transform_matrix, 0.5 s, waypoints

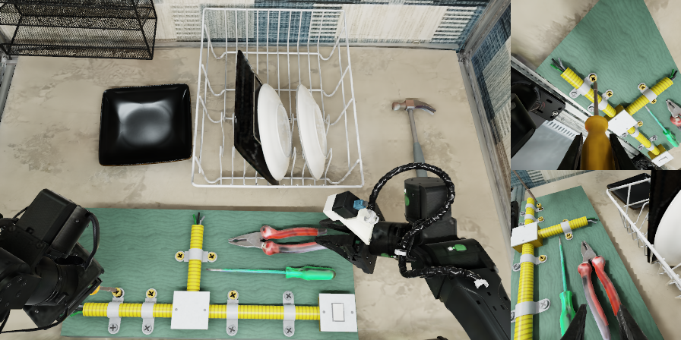R 229 -152 144, 28 80 -54, 92 -38 -9, 30. L 133 228 211, 11 -8 -99, 72 -69 13, 24. Camera 14 -6 881, 42 -3 -91, -3 -100 2
right matrix: 0.273 0.921 0.278 0.229 0.472 -0.380 0.796 -0.152 0.839 -0.086 -0.538 0.144; gripper: 0.030
left matrix: 0.690 0.716 0.106 0.133 0.723 -0.686 -0.078 0.228 0.017 0.131 -0.991 0.211; gripper: 0.024

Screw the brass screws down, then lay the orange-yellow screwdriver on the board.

right matrix: 0.273 0.921 0.278 0.229 0.471 -0.380 0.796 -0.152 0.839 -0.086 -0.538 0.144
left matrix: 0.696 0.718 0.009 0.141 0.718 -0.696 -0.017 0.223 -0.006 0.018 -1.000 0.195; gripper: 0.000
